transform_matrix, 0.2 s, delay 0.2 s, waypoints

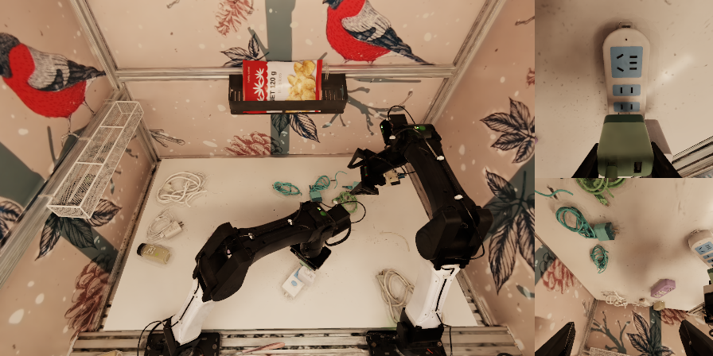R 414 -200 240, 18 50 -85, -98 9 -15, 93. L 213 -51 96, 2 0 -100, -67 -74 -1, 41. Camera -119 68 882, 64 0 -77, -1 -100 -1
right matrix: 0.004 -0.984 0.177 0.414 -0.860 0.087 0.502 -0.200 -0.510 -0.155 -0.846 0.240; gripper: 0.093
left matrix: 0.739 -0.674 0.024 0.213 -0.674 -0.739 -0.003 -0.051 0.020 -0.014 -1.000 0.096; gripper: 0.041

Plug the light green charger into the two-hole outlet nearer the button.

right matrix: 0.013 -0.984 0.178 0.414 -0.863 0.079 0.499 -0.200 -0.505 -0.160 -0.848 0.240
left matrix: 0.742 -0.670 0.013 0.214 -0.670 -0.742 -0.011 -0.052 0.017 -0.001 -1.000 0.093; gripper: 0.000
